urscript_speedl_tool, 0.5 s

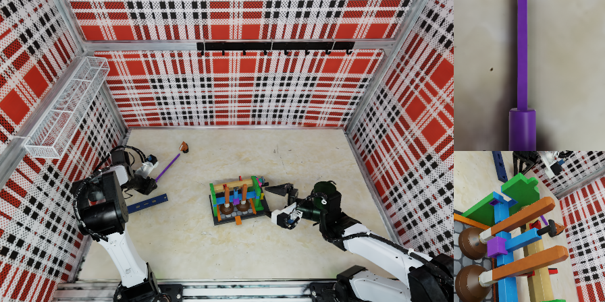R 136 709 369, -90 26 36, 1 -79 61, 78. L -324 861 528, 24 88 42, 87 0 -49, 43. Camera 886, 0 77 64, 100 0 0

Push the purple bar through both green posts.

speedl(in_tool([0.000, 0.000, 0.000, 0.00, 0.00, 0.00]), a=5) # right
rq_move(32) # right
speedl(in_tool([-0.002, 0.003, 0.010, -0.01, -0.01, 0.01]), a=5) # left
rq_move(157) # left
